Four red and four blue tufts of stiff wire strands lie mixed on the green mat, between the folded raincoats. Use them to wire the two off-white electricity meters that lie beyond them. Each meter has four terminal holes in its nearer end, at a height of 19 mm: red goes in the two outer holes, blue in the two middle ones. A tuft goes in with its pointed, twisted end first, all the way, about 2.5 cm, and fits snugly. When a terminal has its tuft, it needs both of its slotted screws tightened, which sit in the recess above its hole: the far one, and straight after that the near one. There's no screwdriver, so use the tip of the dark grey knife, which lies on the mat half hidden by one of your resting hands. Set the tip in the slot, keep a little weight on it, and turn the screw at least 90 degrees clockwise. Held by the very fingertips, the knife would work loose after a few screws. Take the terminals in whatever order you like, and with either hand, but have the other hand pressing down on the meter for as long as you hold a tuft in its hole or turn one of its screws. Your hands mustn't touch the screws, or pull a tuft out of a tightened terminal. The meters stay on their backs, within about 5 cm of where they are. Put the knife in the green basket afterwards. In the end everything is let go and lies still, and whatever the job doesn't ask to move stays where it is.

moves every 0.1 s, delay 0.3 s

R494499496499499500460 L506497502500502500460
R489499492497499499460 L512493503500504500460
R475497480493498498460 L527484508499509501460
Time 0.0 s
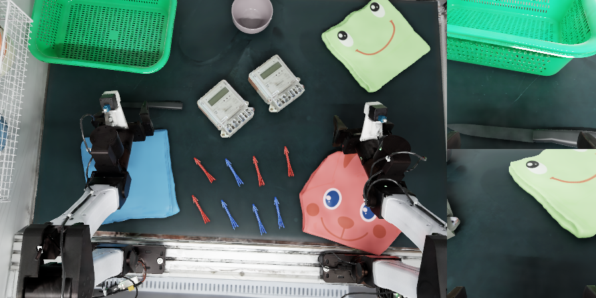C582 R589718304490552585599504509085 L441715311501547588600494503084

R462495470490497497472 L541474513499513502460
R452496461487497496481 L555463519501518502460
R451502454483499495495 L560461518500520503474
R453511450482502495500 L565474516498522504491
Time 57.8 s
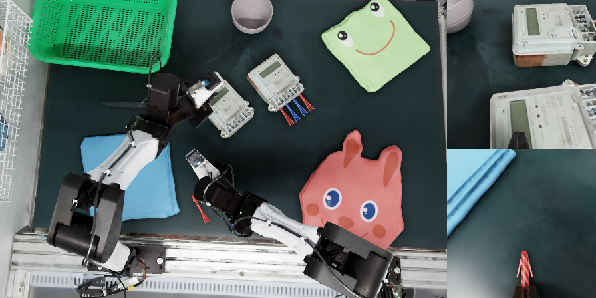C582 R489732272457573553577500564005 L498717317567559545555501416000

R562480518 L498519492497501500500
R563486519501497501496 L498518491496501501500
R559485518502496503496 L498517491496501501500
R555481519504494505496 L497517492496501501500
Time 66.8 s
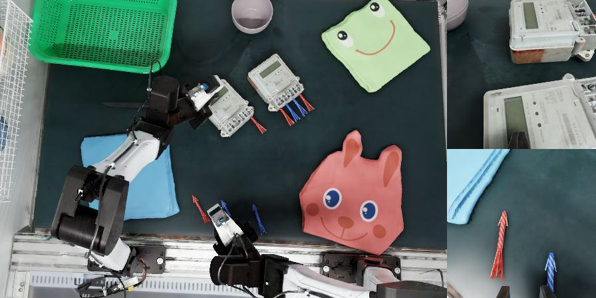C582 R501722238460572556584506553026 L499719317569557544553501415000

R519506508503505493500 L498508495496499501500
R518505507503505494500 L498508495496499501500
R515505506502503494500 L499509495496500501500
R512504505502503496500 L498509495496499501500
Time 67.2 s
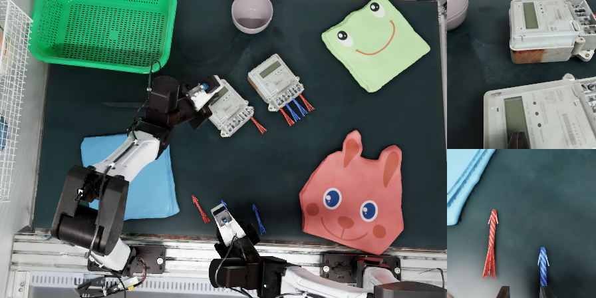C582 R504723238464572559587504549026 L499719317569557544553501415000

R509504503501501497500 L498509495496499501500
R505503501 L498508495496499501500
R504503500 L497508495496499501500
R502502500 L497509495496499501500
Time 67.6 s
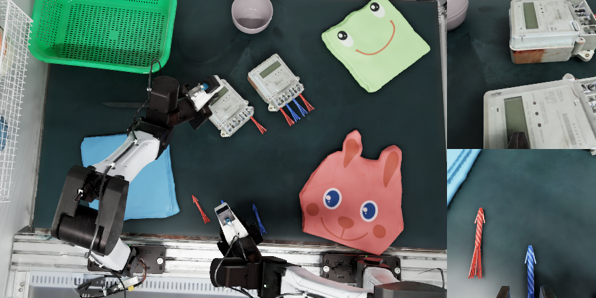C582 R506723239468572561588500547026 L499719317569557544553501415000

L498509495496499501500
L498509495496499501500
L498508495496499501500
L497509495496499501500
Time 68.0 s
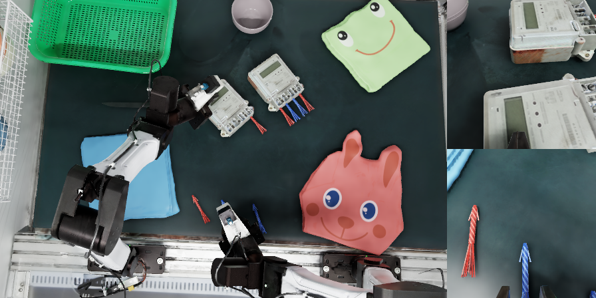C582 R507724239469573561588499547026 L499719317569557544553501415000

L498509495496499501500
L498509495496499501500
L498509495496499501500
L497508495496499501500
L497509495496499501500
L498509495496499501500
L498508495496500501500
R499505502 L498508495496499501500
R498512504 L498509495496499501500
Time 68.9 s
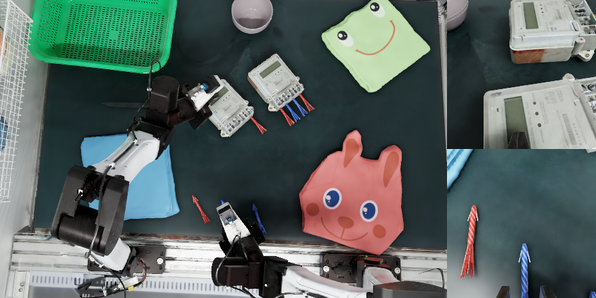C582 R507724240468572561588499547026 L499719317569557544553501415000

R497521506 L499509495496500501500
R496530505 L498509495496499501500
R497528502 L498508495496499501500
R495520500 L498508495496499501500
R494509499 L497509495496499501500
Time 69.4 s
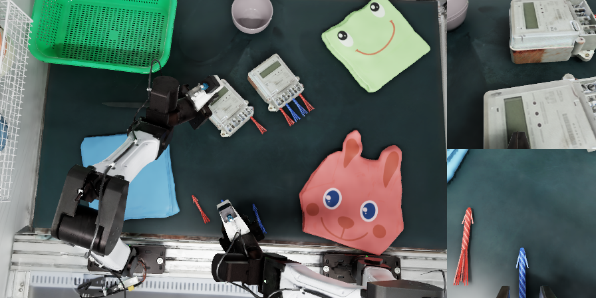C582 R507729242469572562589498546026 L499719317569557544553501415000

R494504499 L497509495496499501500
R497505498 L498508495496499501500
R499506498 L498509495496499501500
R500506498 L498509495496499501500
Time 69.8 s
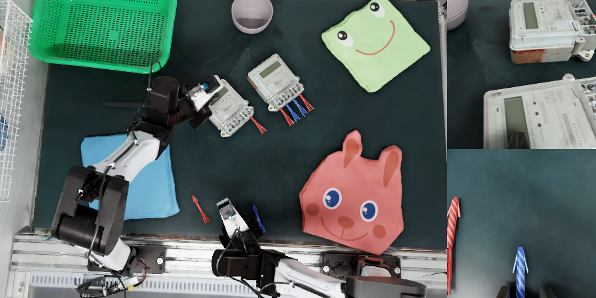C582 R506732242468572562588499547026 L499719317569557544553501415000

R500505498 L497509495496499501500
R501504498499500499474 L498509495496499501500
R501504498499500498474 L498508495496499501500
R503504499499500498491 L498509495496499501500
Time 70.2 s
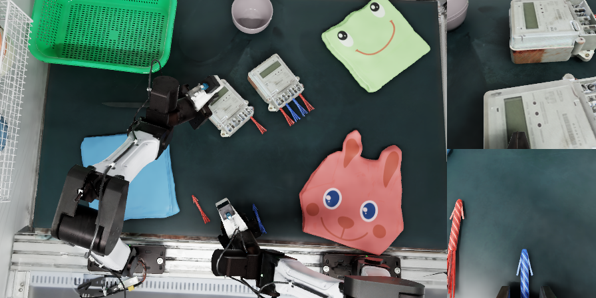C582 R506733242467572562588500547018 L499719317569557544553501415000

R503504499 L497509495496499501500
R503504499 L497509495496499501500
R502504499 L498509495496499501500
R503497499 L498509495496499501500
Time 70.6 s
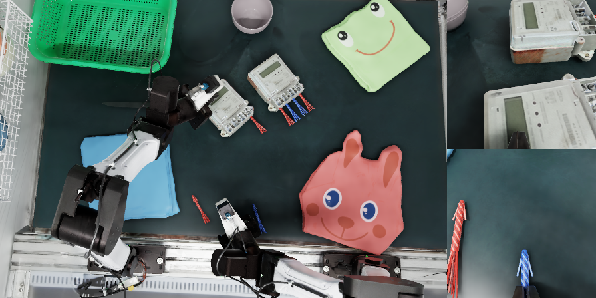C582 R505733242467572562588501547005 L499719317569557544553501415000

R502490499 L498509495496499501500
R504478504499499499496 L498508495496499501500
R507467510500498499496 L498508495496499501500
R516465528500495501496 L497508495496499501500
R520468544502493504496 L497508496496499501500
R526476555503489505496 L497509495496499502500
R523481557504486505496 L498509495496499501500
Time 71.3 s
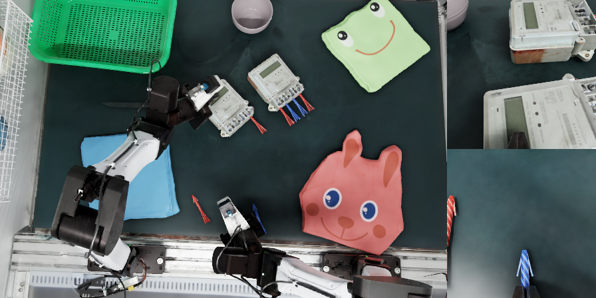C582 R509729244471575559588497548005 L499719317569557544553501415000

R516479558505482507496 L498509495496499501500
R511474559506480509496 L497508495496499501500
R507474558507479510496 L498508495496499501500
R504475555508479509496 L498509495496499501500
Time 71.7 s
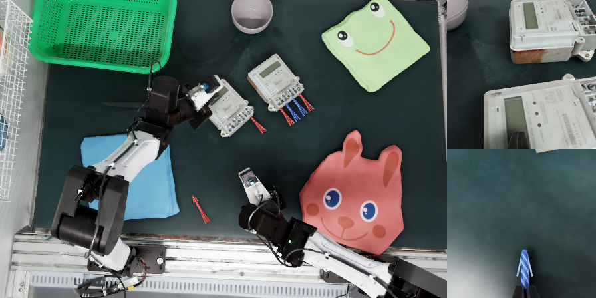C582 R525730263472579555587497549005 L499719317569557544553501415000

R490481547509481508496 L498509495496499501500
R479486542510484508496 L497508495496499502500
R471487534510488508496 L497508495496499502500
R471486531510492508496 L497508495496499501500
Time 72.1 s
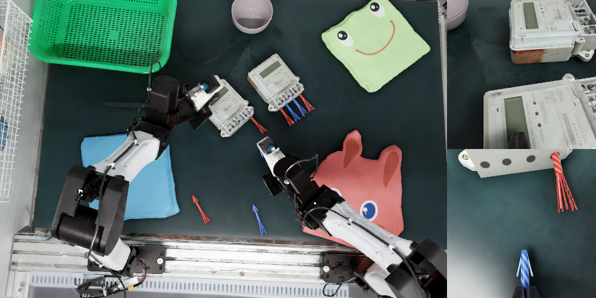C582 R534731281463579549581501559005 L499719317569557544553501415000

R477484529509495506496 L497509495496499501500
R482484527508497505496 L497509495496499501500
R487484522507498504496 L498509495496499501500
R489484519507498504496 L498509495496499501500
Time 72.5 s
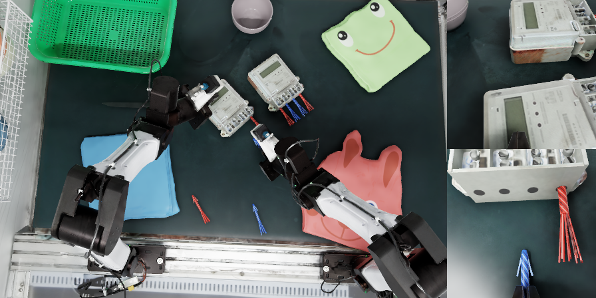C582 R528732288457576548576502565005 L499719317569557544553501415000

R492484515506499504496 L498509495496499501500
R493484513506499504496 L498509495496499501500
R493484512506499504496 L498508495496499501500
R493484511506499503496 L498509495496499502500
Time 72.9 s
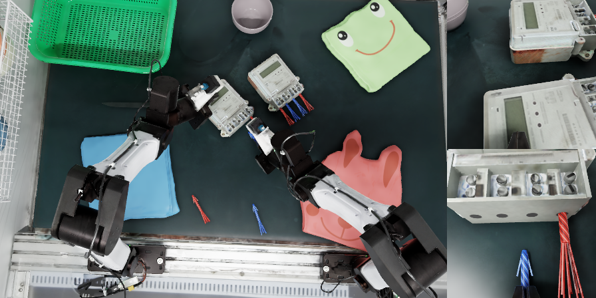C582 R526732290456576548575502566005 L499719317569557544553501415000

R493484511506499503496 L497509495496499501500
R494484511506499503496 L497508496496499501500
R494485510506500503496 L497509495496499502500
R495486509505500503496 L498509495496499501500
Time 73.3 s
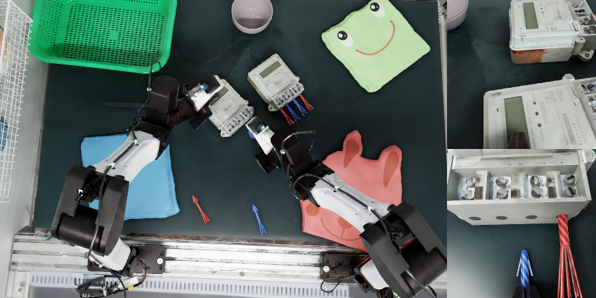C582 R526732291456576548575502566005 L499719317569557544553501415000

R495488507504500503496 L498509495496499501500
R497490505504500502496 L497508495496499501500
R498492503503500502496 L497509495496499501500
R499495502 L498509495496499501500
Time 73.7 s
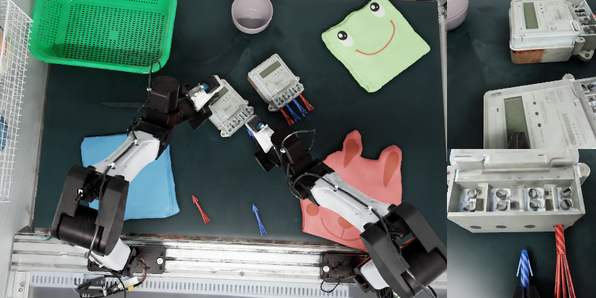C582 R525730292455574550575501567005 L499719317569557544553501415000

R500496501 L498509495496499501500
R501497500 L498509495496499502500
R501498499 L497509495496499502500
L497509495496499501500
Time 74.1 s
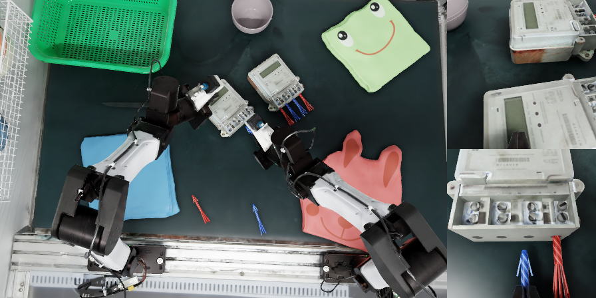C582 R525729294453572551574501567005 L499719317569557544553501415000

R501501498 L497509495496499501500
R501502498 L497509495496499501500
R501503498 L498509495496499501500
R501503498 L498508495496499501500
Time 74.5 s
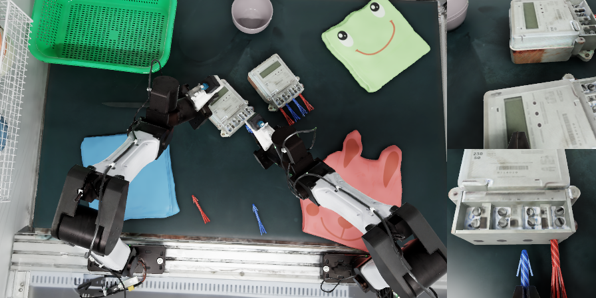C582 R524728294453571552575500567005 L499719317569557544553501415000

R501503498 L498509495496499501500
R501503498 L498509495496499501500
R501502498 L498509495496499501500
R501502499 L498509495496499501500
L497508495496499501500
L497509495496499502500
L498508495496499501500
R500500501 L498509495496499501500
R499500502 L497508496496499501500
R499500503 L497508496496499501500
R498500505 L498508495496499501500
R497500507 L498508495496499501500
R496499508 L498509495496499502500
R494499510 L498508495496499501500
R493502510 L497509495496499501500
R494505508 L497509496496499501500
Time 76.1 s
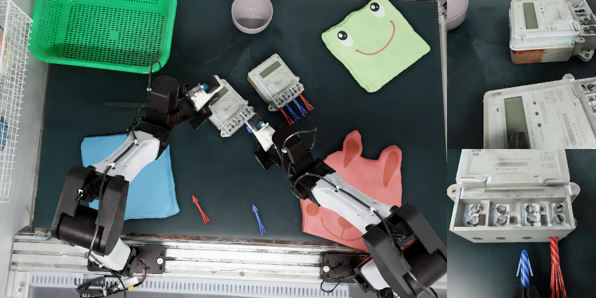C582 R524727294453571553575500566005 L499719317569557544553501415000

R495508506 L497509495496499501500
R496507504 L498509495496499502500
R496506504 L498508495496499501500
R496504504 L498508495496499501500
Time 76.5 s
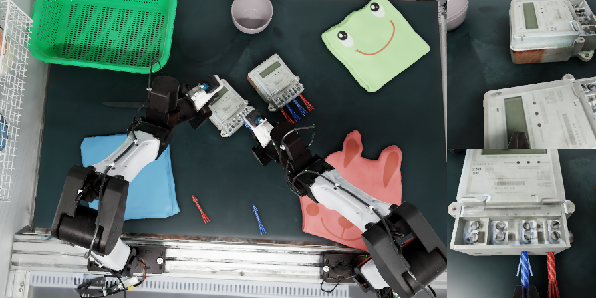C582 R523727296453571553575500566005 L499719317569557544553501415000

R496504504 L497509495496499501500
R496504504 L497509495496499501500
R496504504 L498508495496499501500
R496502504 L498509495496499502500
R498500502 L498509495496499502500
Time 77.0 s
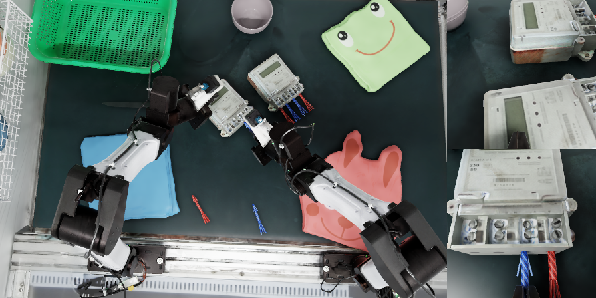C582 R523728296453572552575501566005 L499719317569557544553501415000

L497509496496499501500
L497509495496499501500
L497509495496499501500
L498509495496499501500
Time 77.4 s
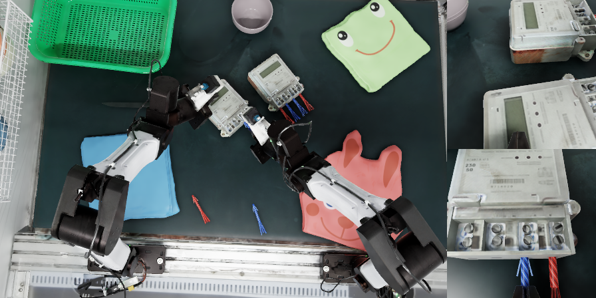C582 R523728297453572552575501566005 L499719317569557544553501415000

L498509495496499502500
R498500502 L498509495496499502500
R496500504 L497508495496499501500
R492500508 L497509496496499501500
R490500511 L497509496496499501500
R490500511 L498508495496499501500
R492500509 L498508495496499501500
R496500505 L498509495496499501500
R498500502 L498509495496499501500
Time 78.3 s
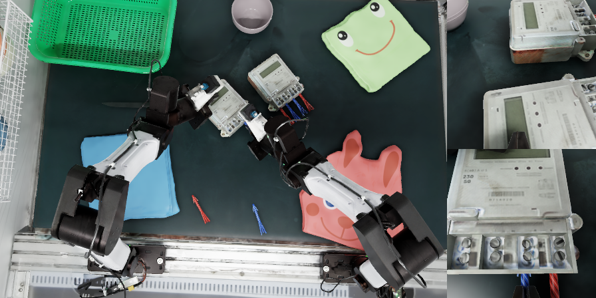C582 R520728301453572552574501567005 L499719317569557544553501415000

R498500502 L498509495496499501500
R498500502 L498508495496499502500
R498500502 L497509495496499502500
R498500501 L497509496496499501500
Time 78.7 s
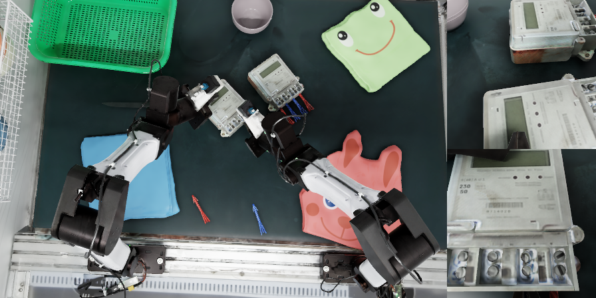C582 R519728301453572551574501567005 L498719317569557544553501415000

R498500501500500500514 L497508496496499501500
R498499501501500500511 L497509495496499501500
R498499501501500500508 L498509495496499502500
L498508495496499501500
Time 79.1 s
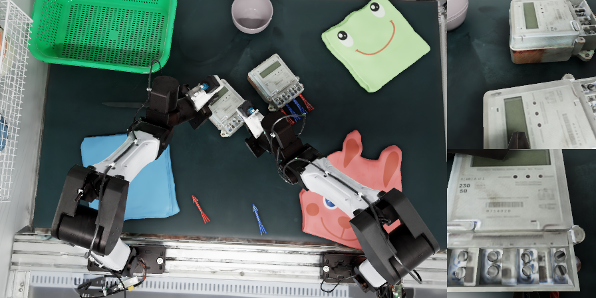C582 R519729301453572551574501567007 L498719317569557544553501415000

L498508495496499501500
L497508495496499501500
R500494500 L498508495496499502500
R501490499 L498508495496499502500
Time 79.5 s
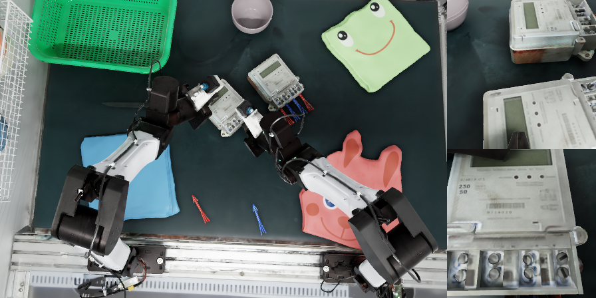C582 R519729302454572551575500567016 L498719317569557544553501415000

R502483492500501501511 L497509495496499501500
R504477485500502501511 L497508495496499501500
R507477464500506501506 L497509495496499502500
R512484446499510500500 L498509495496499502500
R516498429497513498500 L498509495496499501500
R518504427496516498500 L497509495496499501500
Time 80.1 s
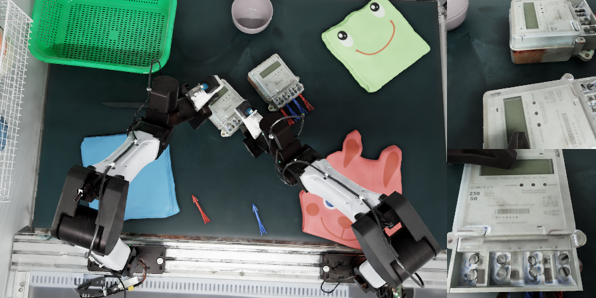C582 R518723299453570553575500566026 L498719317569557544553501415000

R522505429497519498500 L497509495496499502500
R525504431498521499500 L497508495496499502500
R528506432498522498500 L498509495496499501500
R531508433498523497500 L497508495496499501500
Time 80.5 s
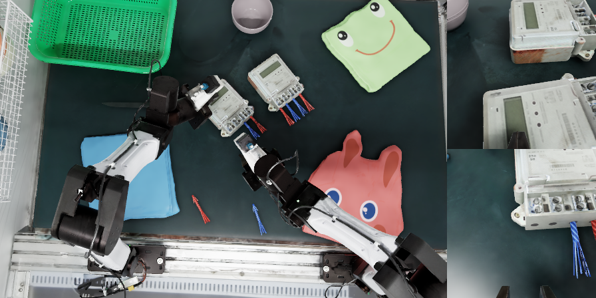C582 R518722274457571555579501561026 L498719317569557544553501415000

R534510437498524496500 L497509495496499502500
R537511440499525495500 L497509495496499502500
R539511457500523494500 L498508495496499501500
R539507474501521494500 L497508495496499501500
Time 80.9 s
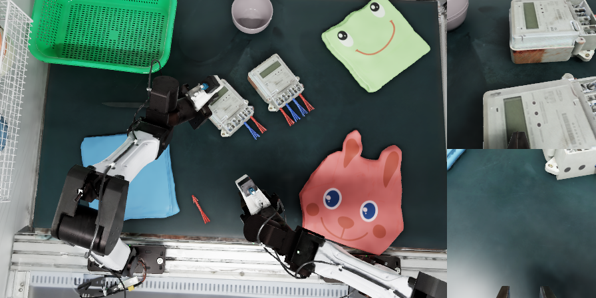C582 R517722246462571559586504551026 L498719317569557544553501415000

R532502495502517495500 L497509495496499502500
R527501504503513495500 L497508495496499502500
R523502506503508494500 L498508495496499501500
R520502506503505493500 L497509495496499501500
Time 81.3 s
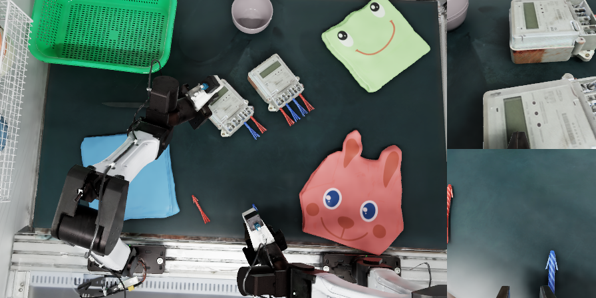C582 R521723235470573561592505540026 L498719317569557544553501415000

R517502505503504493500 L497509495496499502500
R516502505503503493500 L497508495496499502500
R514502504503502494500 L498509495496499502500
R510501503502501495500 L497509495496499501500
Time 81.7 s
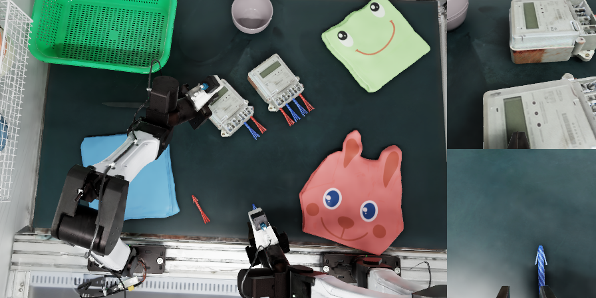C582 R524723236474573563594504534026 L498719317569557544553501415000

R507501502501501497500 L497509495496499501500
R504501500 L497508495496499502500
L498508495496499502500
L498509495496499501500
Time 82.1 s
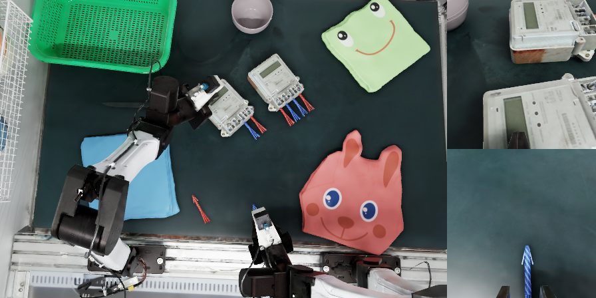C582 R527723236478572565594499533026 L498719317569557544553501415000

L497509495496499501500
L497509495496499502500
R498507501 L498508495496499502500
R498513503500499500500 L498509495496499501500
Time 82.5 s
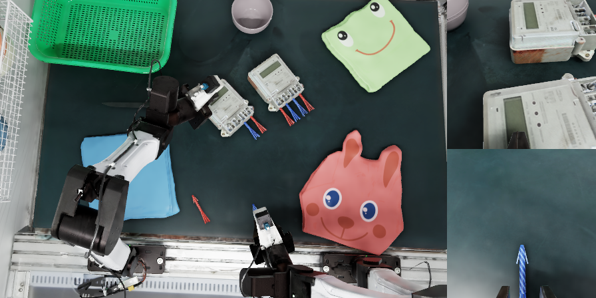C582 R527724236479573566595499532026 L498719317569557544553501415000

R497522505 L497508495496499501500
R499529506500498500500 L497509495496499502500
R499526505 L498509495496499502500
R497520503 L498509495496499501500
R495510501499498503500 L497508495496499501500
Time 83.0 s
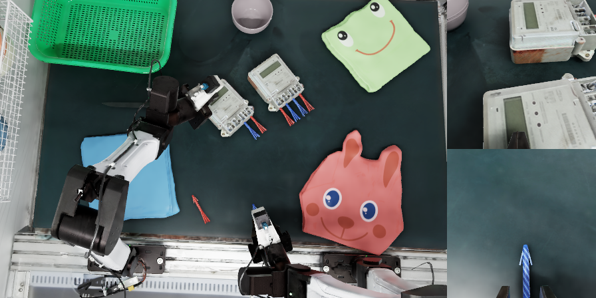C582 R527729237479572566595498533026 L498719317569557544553501415000

R496506501 L497508495496499502500
R499504500 L497509495496499502500
R501505500 L498508495496499501500
R503505500 L497509495496499501500
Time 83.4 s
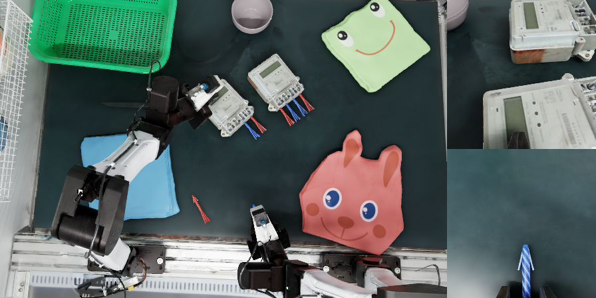C582 R526732238477571566594500533026 L498719317569557544553501415000

R503506500 L497509495496499502500
R503505500498499498474 L497509495496499502500
R501504499498499498474 L498509495496499502500
R503504499499499498491 L497508495496499501500
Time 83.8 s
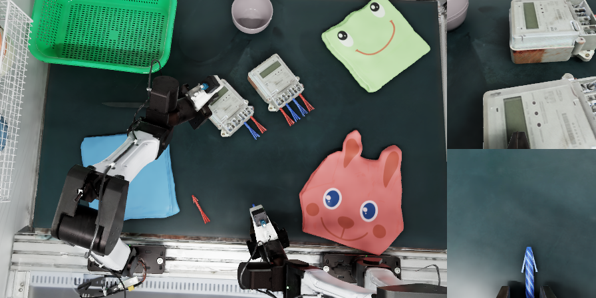C582 R526733238477571566594500533026 L498719317569557544553501415000

R503504498 L497509495496499501500
R503504498 L497509495496499502500
R503504498 L498509495496499502500
R503497498 L498509495496499502500
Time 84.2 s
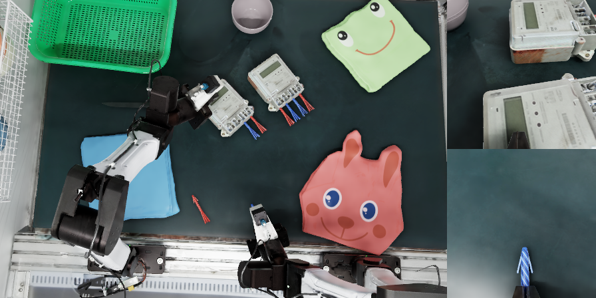C582 R525733238476571566594500534005 L498719317569557544553501415000

R503490498 L497509495496499501500
R502477506499497499496 L497509495496499501500
R500466515499496500496 L497509495496499502500
R496466538501490502496 L498508495496499502500
R493472555502485503496 L498509495496499502500
R490481567503479502496 L497509495496499501500
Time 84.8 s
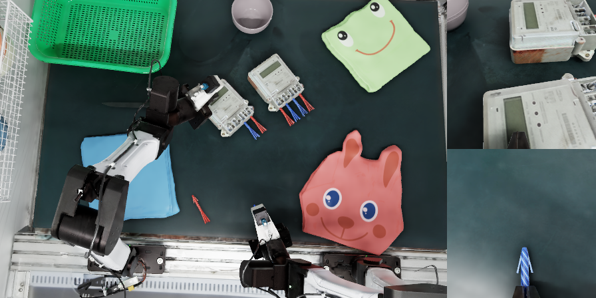C582 R528730239478574564594498535005 L498719317569557544553501415000

R486485568504473503496 L497508495496499501500
R478484567505469505496 L497509495496499502500
R473482568506467506496 L498509495496499502500
R464481560507471508496 L498508495496499501500
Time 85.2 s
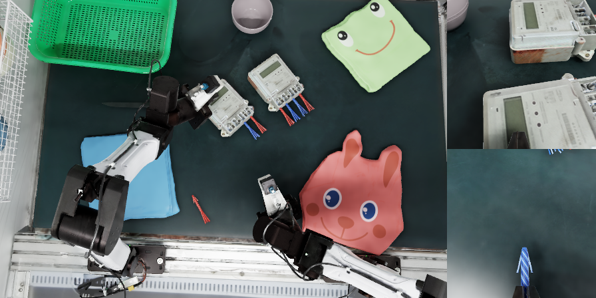C582 R533728262474577558590498543005 L498719317569557544553501415000

R459482553509476509496 L497509495496499502500
R461488538509482508496 L497508495496499502500
R465491530508488507496 L497509495496499501500
R472487528508493507496 L497509495496499502500
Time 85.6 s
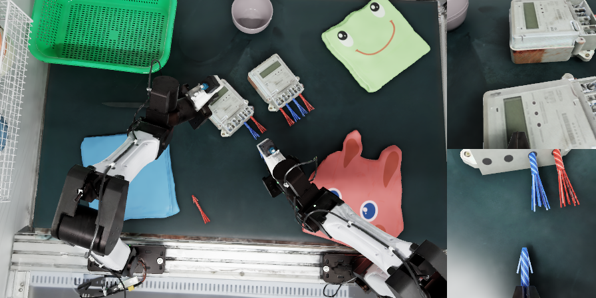C582 R530730280461578550579500561005 L498719317569557544553501415000

R477484528507497506496 L497508495496499502500
R483484524506498505496 L498509495496499501500
R486485521506499504496 L497508495496499501500
R488484516505500504496 L497509495496499502500
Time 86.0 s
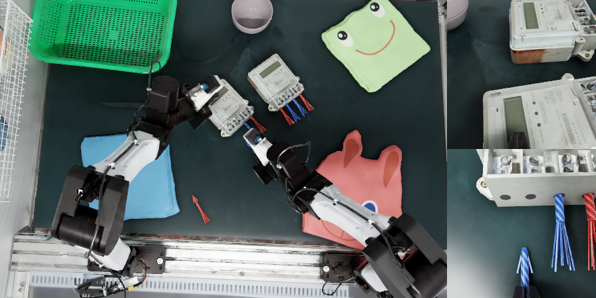C582 R524732285456576548574501567005 L498719317569557544553501415000

R489484513505500504496 L497509495496499502500
R490485511505500504496 L498509495496499501500
R491485511505500504496 L497508495496499501500
R490485511505500504496 L497508495496499502500
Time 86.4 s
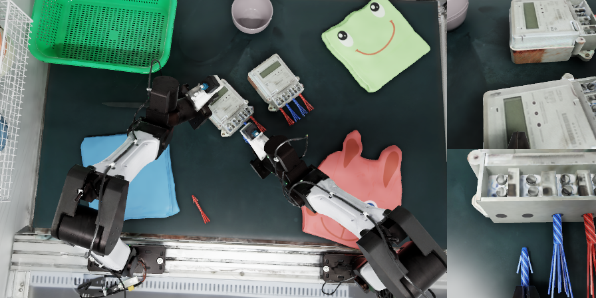C582 R523732287456576548574501567005 L498719317569557544553501415000

R490485511505500504496 L497509495496499502500
R491485511505500504496 L498509495496499502500
R493489508504500503496 L497509495496499502500
R496493504502500502496 L497509495496499501500
R498496502 L497509495496499501500
R499497501 L497508495496499502500
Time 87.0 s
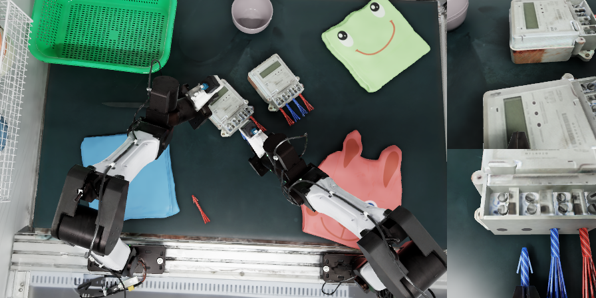C582 R521729290454573550574501567005 L498719317569557544553501415000

R499498501 L498508495496499502500
L498509495496499501500
L497509495496499501500
L497509495496499502500
L497508495496499502500
L498509495496499502500
L497509496496499502500
R499499502 L497509495496499501500
R499499503 L497508495496499501500
R498500504 L497509495496499502500
R499502504 L498509495496499502500
R498505504 L498509495496499502500
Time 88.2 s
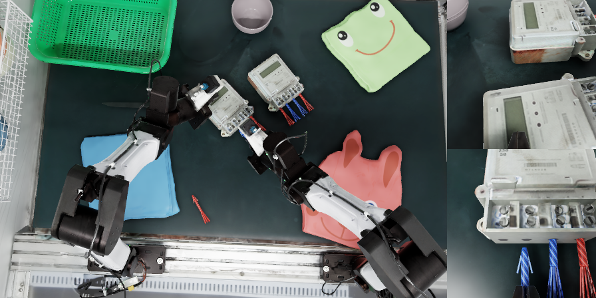C582 R520727291452571551574501568005 L498719317569557544553501415000

R498507504 L497508495496499501500
R498506504 L497508495496499501500
R497503505 L497508495496499502500
R498501504 L498508495496499502500
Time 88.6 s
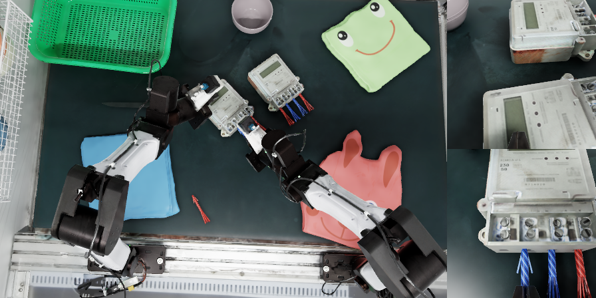C582 R519728292453572551574501568005 L498719317569557544553501415000

R499501503 L498509495496499501500
R499501502 L497509495496499502500
R499501502 L497509495496499502500
R499501502 L497508495496499501500
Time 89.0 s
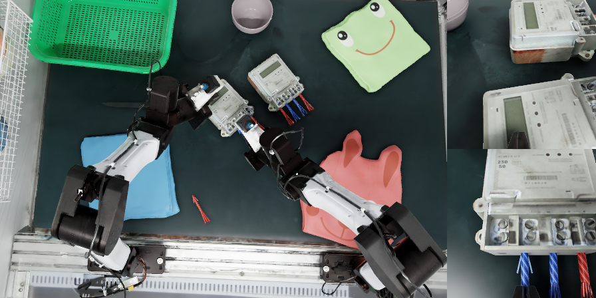C582 R519728293453572550574501568005 L498719317569557544553501415000

L497509495496499501500
L497509495496499502500
L498508495496499502500
L498509495496499501500
L497508495496499502500
